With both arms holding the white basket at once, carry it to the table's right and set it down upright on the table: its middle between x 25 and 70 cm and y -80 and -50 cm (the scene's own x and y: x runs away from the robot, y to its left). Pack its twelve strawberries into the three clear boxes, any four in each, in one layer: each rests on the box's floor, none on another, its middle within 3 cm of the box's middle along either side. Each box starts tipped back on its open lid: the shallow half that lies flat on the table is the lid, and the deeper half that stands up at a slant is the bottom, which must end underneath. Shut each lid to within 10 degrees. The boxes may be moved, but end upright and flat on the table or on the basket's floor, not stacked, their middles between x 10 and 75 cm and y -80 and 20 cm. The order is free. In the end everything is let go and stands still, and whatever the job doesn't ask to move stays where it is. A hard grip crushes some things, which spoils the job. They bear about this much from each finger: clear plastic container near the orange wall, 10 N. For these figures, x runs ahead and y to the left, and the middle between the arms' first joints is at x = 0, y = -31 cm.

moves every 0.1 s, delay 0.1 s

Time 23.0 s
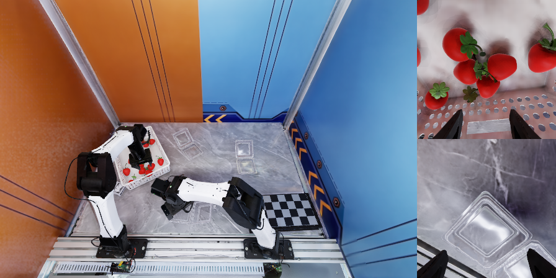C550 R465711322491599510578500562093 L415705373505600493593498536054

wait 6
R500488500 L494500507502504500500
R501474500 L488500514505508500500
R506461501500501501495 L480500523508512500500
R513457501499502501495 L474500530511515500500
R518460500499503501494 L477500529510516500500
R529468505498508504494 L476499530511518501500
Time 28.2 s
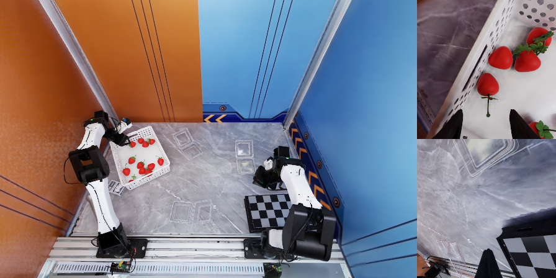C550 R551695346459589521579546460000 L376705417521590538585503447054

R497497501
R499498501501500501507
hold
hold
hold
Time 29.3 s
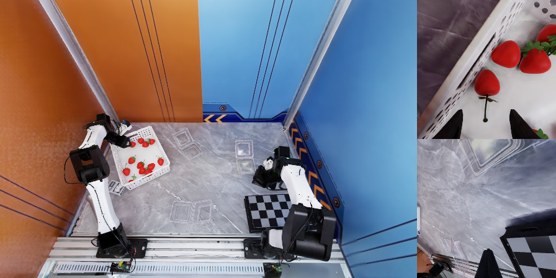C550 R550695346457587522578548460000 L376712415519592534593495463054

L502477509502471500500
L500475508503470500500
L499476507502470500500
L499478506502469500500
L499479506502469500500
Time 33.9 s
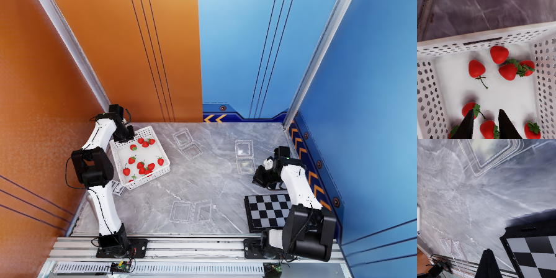C550 R550695346457588522578548461000 L391692409496594533594492533028

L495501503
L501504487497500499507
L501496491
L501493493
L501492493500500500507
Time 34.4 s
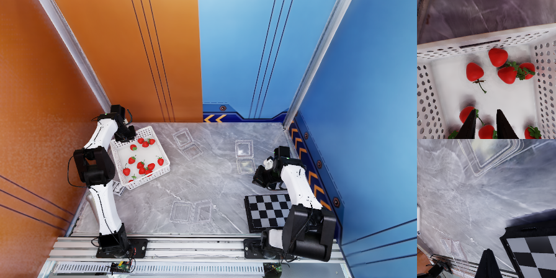C550 R550695346457588522578548461000 L389695411496594533594492534024

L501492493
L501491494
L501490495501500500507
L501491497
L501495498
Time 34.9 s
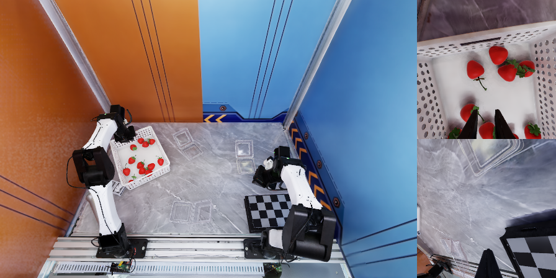C550 R550695346457588522578548461000 L389693410496594533594492534019

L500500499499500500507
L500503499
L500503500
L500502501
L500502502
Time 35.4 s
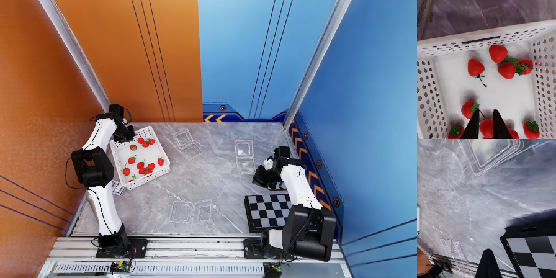C550 R550695346457588522578548461000 L389693409496595532594492534017

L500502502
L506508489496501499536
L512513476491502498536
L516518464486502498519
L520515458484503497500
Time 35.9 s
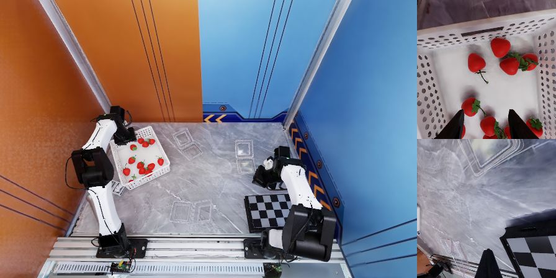C550 R550695346457588522578548461000 L390697404497597525594494534052

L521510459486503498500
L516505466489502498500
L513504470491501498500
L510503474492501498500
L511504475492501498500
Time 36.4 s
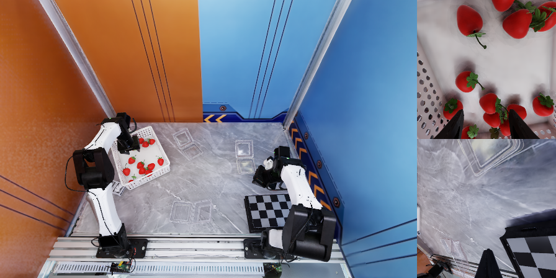C550 R550695346457588522578548461000 L396701393500599511595497532052

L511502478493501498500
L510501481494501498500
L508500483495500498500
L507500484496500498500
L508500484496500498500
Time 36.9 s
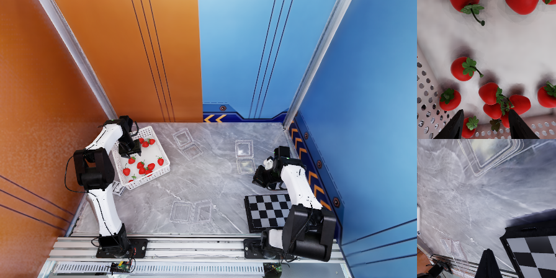C550 R550695346457588522578548461000 L398703388500600504595498531052

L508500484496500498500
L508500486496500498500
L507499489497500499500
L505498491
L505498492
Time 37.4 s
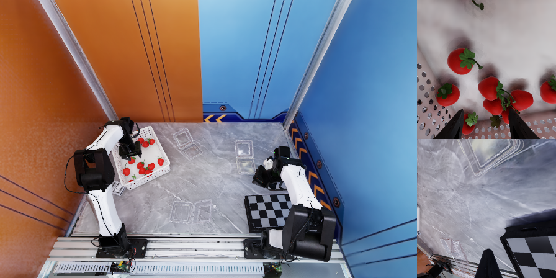C550 R550695346457588522578548461000 L399704385501600502595499530052

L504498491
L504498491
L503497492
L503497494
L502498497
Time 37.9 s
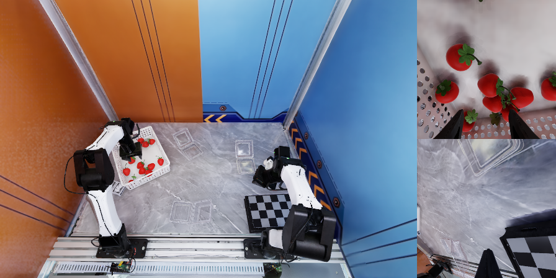C550 R550695346457588522578548461000 L400703384501600501595499530052

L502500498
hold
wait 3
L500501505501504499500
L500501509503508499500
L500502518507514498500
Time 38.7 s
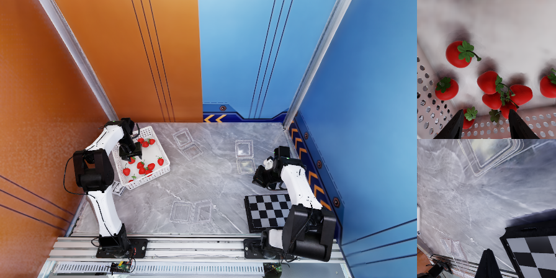C550 R550695346457588522578548461000 L400703383501600500596499529052

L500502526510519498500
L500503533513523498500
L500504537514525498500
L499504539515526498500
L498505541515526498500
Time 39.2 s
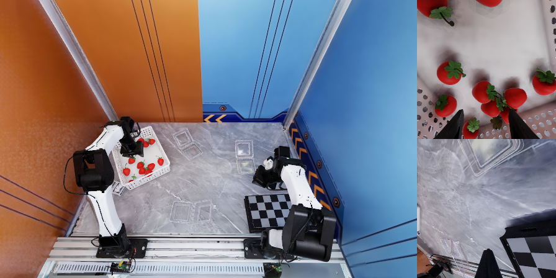C550 R550695346457588522578548461000 L402702390506599510600494505052

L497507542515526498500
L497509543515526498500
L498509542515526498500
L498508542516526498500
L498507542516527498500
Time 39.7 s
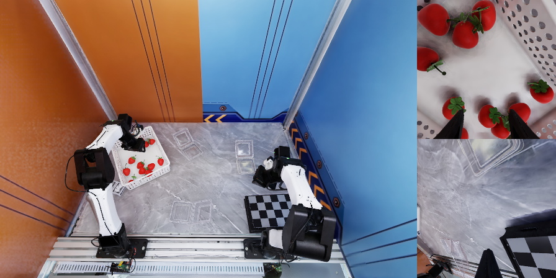C550 R550695346457588522578548461000 L402704400514597522596492475052

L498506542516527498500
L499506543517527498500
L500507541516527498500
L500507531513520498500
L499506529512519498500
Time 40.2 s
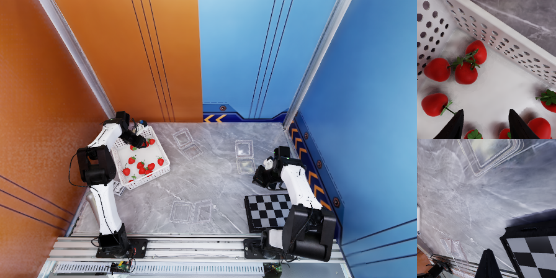C550 R550695346457588522578548461000 L402704411524592531585495448052

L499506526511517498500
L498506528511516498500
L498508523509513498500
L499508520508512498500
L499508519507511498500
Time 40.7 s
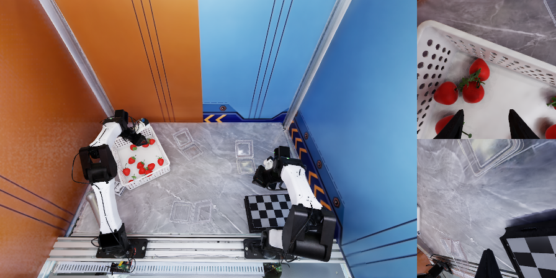C550 R550695346457588522578548461000 L402704417531589534576498435052

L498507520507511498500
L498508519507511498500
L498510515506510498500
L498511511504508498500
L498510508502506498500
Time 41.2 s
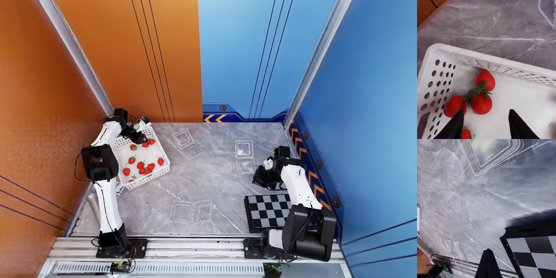C550 R550695346457588522578548461000 L402704421535586536569502427052

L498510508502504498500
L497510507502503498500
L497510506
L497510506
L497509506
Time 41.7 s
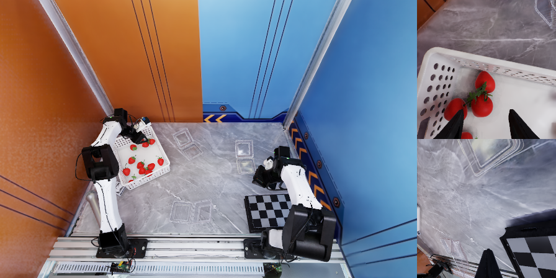C550 R550695346457588522578548461000 L402705422537586536567502426052

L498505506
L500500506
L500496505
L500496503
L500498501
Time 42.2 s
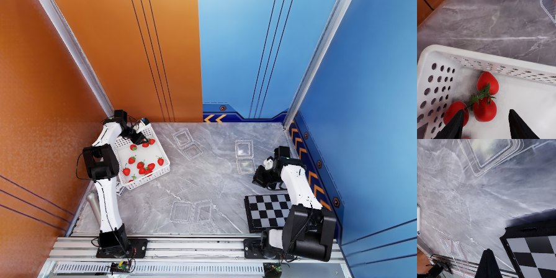C550 R550695346457588522578548461000 L402707423538585537566502425052

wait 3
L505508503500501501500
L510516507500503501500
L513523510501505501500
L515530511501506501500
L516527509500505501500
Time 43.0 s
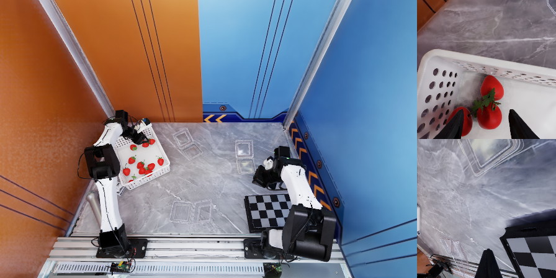C550 R550695346457588522578548461000 L403711426539585537564504424052

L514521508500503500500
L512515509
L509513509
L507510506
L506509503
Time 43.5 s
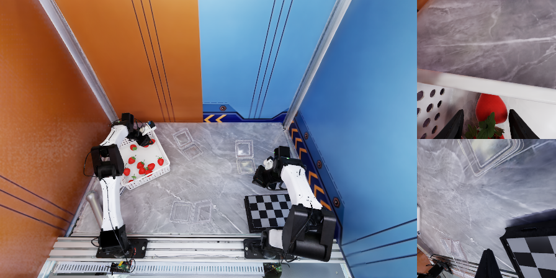C550 R550695346457588522578548461000 L406717428540584536562505422052

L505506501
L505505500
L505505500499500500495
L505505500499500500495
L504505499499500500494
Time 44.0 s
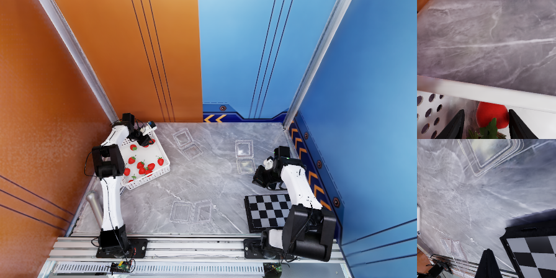C550 R550695346457588522578548461000 L407718429540584537562505421048

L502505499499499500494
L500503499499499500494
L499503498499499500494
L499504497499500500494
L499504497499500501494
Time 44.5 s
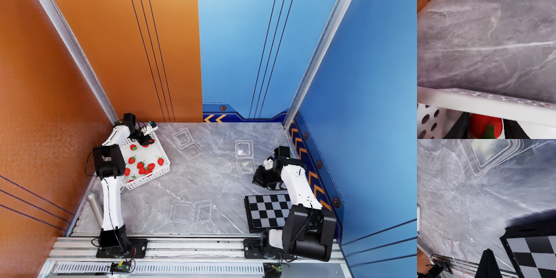C550 R550695346457588522578548461000 L408718429540584537562505422037

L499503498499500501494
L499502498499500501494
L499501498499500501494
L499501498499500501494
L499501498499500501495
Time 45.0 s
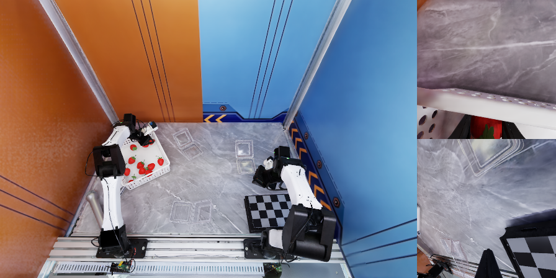C550 R550695346457588522578548461000 L408719429540584537562505422033

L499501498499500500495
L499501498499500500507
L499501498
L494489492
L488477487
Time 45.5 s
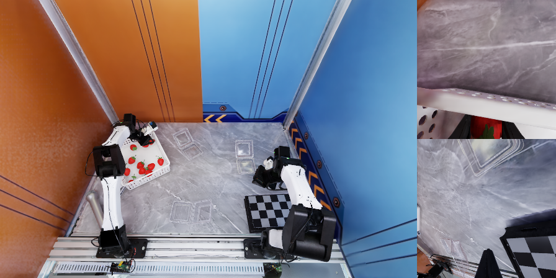C550 R550695346457588522578548461000 L408719429540584537562505422033

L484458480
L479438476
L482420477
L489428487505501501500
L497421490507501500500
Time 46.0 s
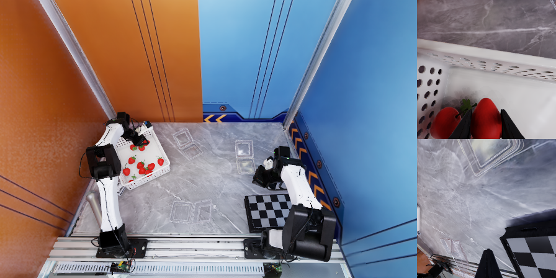C550 R550695346457588522578548461000 L402707421539586532563500422033

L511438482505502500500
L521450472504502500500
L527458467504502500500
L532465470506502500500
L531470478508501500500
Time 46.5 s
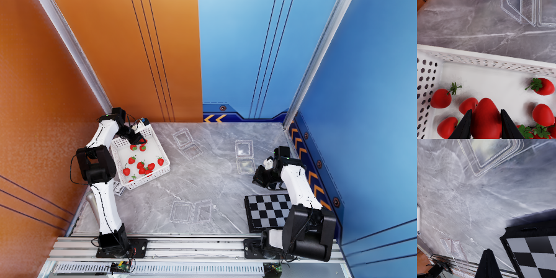C550 R550695346457588522578548461000 L408696408540587528561497421033

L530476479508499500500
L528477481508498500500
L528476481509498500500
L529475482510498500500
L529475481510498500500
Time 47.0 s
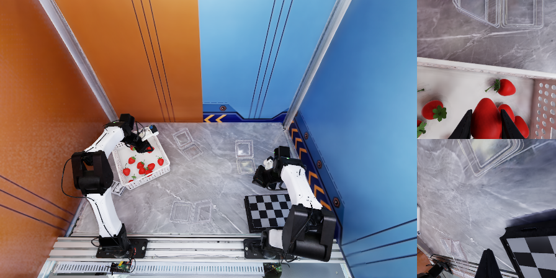C550 R550695346457588522578548461000 L421696394540588525559496420033

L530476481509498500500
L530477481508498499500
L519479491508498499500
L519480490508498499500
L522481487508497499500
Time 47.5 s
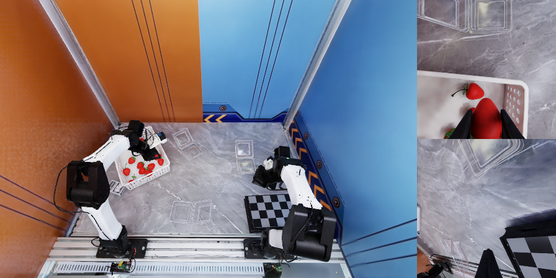C550 R550695346457588522578548461000 L432695383539589525558498419033

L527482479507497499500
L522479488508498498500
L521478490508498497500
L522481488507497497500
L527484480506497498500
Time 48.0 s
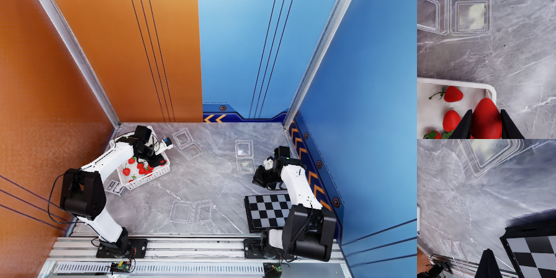C550 R550695346457588522578548461000 L440695373538589525559498419033

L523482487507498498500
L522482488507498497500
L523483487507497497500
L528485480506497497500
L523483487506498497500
